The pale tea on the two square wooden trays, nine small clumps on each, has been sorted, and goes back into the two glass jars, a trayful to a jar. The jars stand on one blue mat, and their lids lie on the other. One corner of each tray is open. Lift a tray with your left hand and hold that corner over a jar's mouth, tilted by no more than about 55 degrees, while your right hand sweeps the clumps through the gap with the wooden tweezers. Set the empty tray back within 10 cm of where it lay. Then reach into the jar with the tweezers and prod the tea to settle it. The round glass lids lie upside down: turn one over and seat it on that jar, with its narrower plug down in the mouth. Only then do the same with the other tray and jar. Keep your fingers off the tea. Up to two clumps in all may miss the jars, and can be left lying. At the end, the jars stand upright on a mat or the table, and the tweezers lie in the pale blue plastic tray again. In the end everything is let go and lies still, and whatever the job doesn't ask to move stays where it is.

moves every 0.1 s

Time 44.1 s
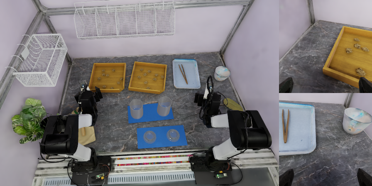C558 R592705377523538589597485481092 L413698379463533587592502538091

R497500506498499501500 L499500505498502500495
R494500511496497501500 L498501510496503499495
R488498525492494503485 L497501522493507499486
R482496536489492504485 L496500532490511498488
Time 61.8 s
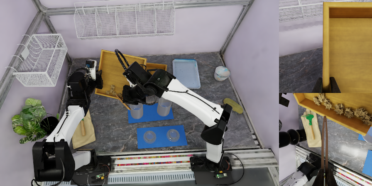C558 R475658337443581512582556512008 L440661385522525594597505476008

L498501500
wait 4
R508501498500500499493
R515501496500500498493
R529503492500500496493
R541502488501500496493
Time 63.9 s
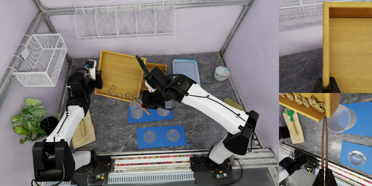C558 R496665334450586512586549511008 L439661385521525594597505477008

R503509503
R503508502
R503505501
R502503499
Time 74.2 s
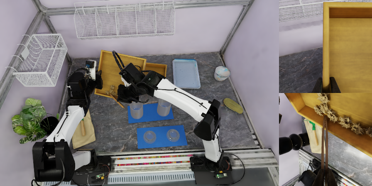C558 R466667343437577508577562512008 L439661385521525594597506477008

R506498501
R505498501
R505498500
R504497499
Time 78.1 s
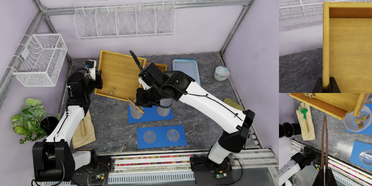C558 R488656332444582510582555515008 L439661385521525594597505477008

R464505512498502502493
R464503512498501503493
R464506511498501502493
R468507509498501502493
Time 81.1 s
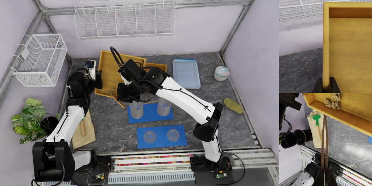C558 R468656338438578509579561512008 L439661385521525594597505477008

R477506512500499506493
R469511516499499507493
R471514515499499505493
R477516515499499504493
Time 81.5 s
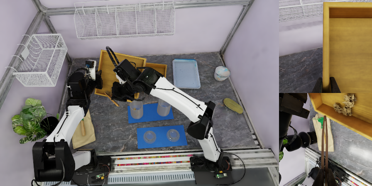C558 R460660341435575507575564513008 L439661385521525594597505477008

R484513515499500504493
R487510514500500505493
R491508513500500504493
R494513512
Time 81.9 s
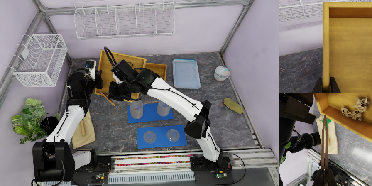C558 R456660342431572507572568514008 L439661385521525594597505477008

R498518511
R500522512
R501521512
R501516512
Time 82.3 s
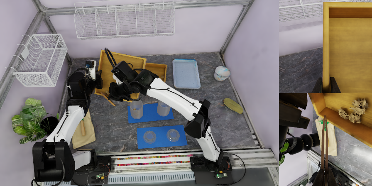C558 R456663344431572506572568513008 L439661385521525594597505477008

R501516511
R502516511
R502514510
R502510508
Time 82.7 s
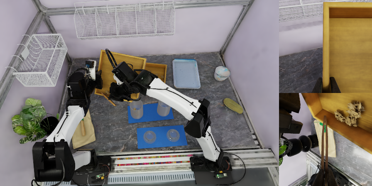C558 R456666345431572506572568512008 L439661385521525594597505477008

R502508507
R502509506
R502509506
R502509506
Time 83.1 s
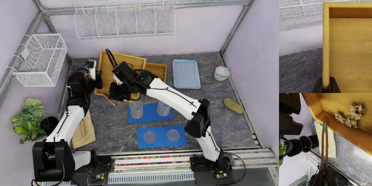C558 R456666346431572506572568513008 L439661385521525594597505477008

R502508505
R501506504
R500505501
R499502500
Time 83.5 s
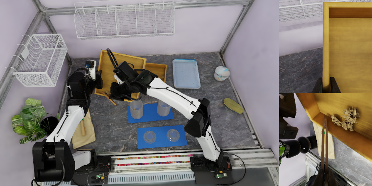C558 R456667347431572506572568513008 L439661385521525594597505477008

R499502500
hold
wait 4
R502501500
R505502500500501499493
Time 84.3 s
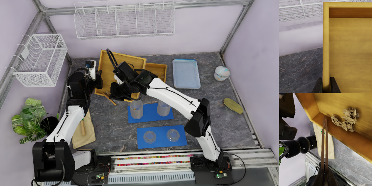C558 R456668347431572506572568513008 L439661385521525594597505477008

R510503500500501498493
R516503500500501497493
R525500499500501495493
R532498500500502494493 L500498501
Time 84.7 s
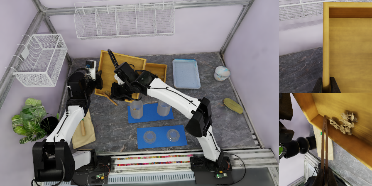C558 R457669348430571506571568515008 L439662384521526594597505477008

R537498497499503492493 L500498501
R540499494499504491493 L500498501
R542499493500504490493 L500498501
R542499493500505490493
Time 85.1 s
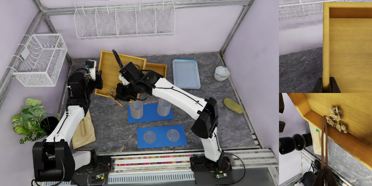C558 R463669347432573505573567516008 L439661384522526594597504476008

R542499493500505490493
R541498492500505490493
R542499492500505490493
R542499492500505490493
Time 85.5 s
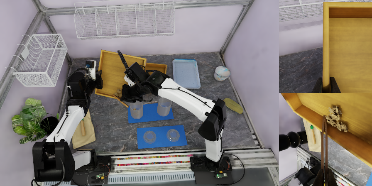C558 R471669344436577506576563515008 L440661385522525594597505476008

R542499491501505490493
R542499491501505490493
R541499491501505490493
R541498491501504490493
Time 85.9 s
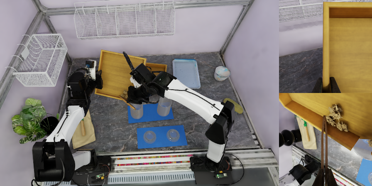C558 R479669342440580507580559515008 L439661385521525594597505477008

R541498491501504490493
R541498491501504491493
R541498489500504491493
R540498488501504492493
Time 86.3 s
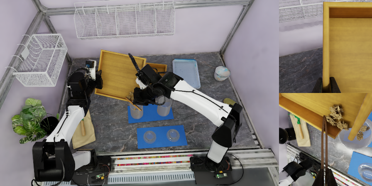C558 R485669340444582508582555514008 L439661385521525595597505477008

R538498485501504493493
R536498483501503495493
R535498483500503495493
R534498484500502496493
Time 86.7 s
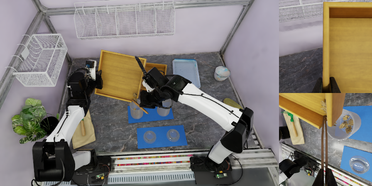C558 R494670336447584509585551513008 L439661385521525594597506477008

R528493483500502497493
R524487482
R514477482
R507472482
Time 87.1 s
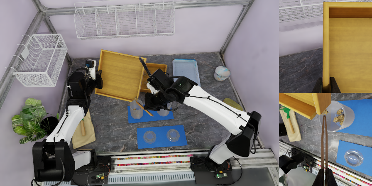C558 R499669333449586509586550512008 L439661385521525595597505477008

R494467486
R483462489502502501493
R477472497501502501493
R480487501499503499493
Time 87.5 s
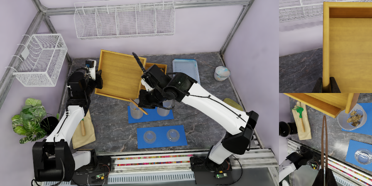C558 R492658331445583511583553516008 L439661385521525595597505477008

R485496502498503498493
R489495501499503498493
R494492499500503499493
R495490499
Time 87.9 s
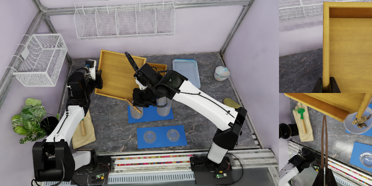C558 R486659333446584509584552514008 L439661385521525595597505477008

R497491499
R496492500
R496494499
R496494499500502500493
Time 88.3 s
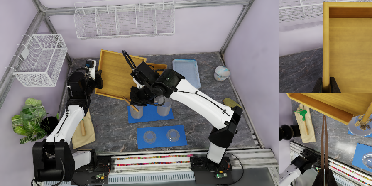C558 R483658334446584510584552514008 L439661385521525595597505477008

R496493498
R497493498
R498492498
R501494497
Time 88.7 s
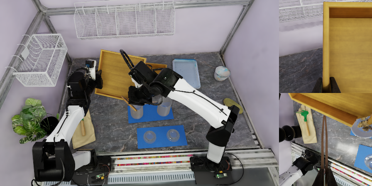C558 R481657334446583510584553514008 L439661385521525595597505477008

R503495496
R503495496
R503495496
R503495496
R503495496
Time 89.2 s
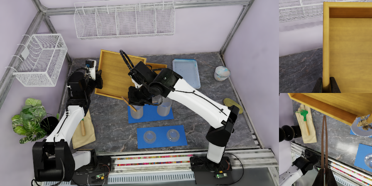C558 R481657334446584510584552513008 L439661385521525595597505477008

R503495498
R502496499
R502495500
R501495500
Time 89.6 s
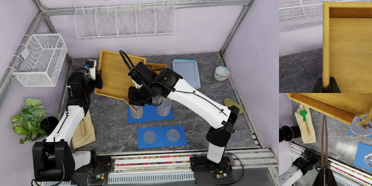C558 R482657334447584510585552512008 L439661385521525595597505477008

R501496499
R501497499
R501497499
R501497499
R501497499
R501498499
R501498499
R500498499
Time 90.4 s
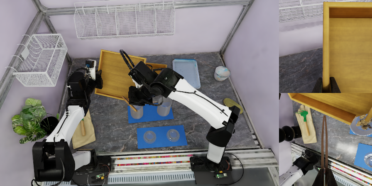C558 R482656333446584511584552512008 L439661385521525595597505477008

hold
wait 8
R500500501 L499502502498500500492
R500498501 L499504505495500501492
R500494501 L498508512489500502492
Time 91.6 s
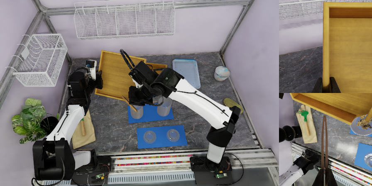C558 R482655333446584511584553512008 L439663386521528594597505476008

R500490500 L497508517484500504492
R499490501498502500493 L495512520480500505492
R500497501496504498493 L494519518476500505492
R500508500491509497493 L489533517476498504492
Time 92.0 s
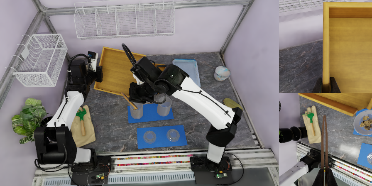C558 R482649333443581513582556512008 L439663393521541589597504475008

R501516500488513497493 L485543515476496504492
R500517500489512497493 L486539508481496503492
R500518501489513497493 L484537508484494503492
R500517501490514498493 L481532510488493503492
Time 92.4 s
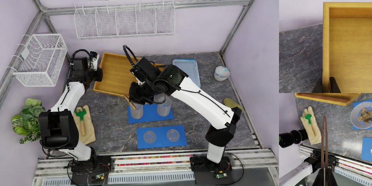C558 R483650333445583512583556496008 L434677399517560578598501478008

R501518502489515498493 L478531516490492502492
R500515502492511499493 L482522511493494502492
R500509503493512501493 L480523512492494502492
R500507504493513501493 L479522514492494501492
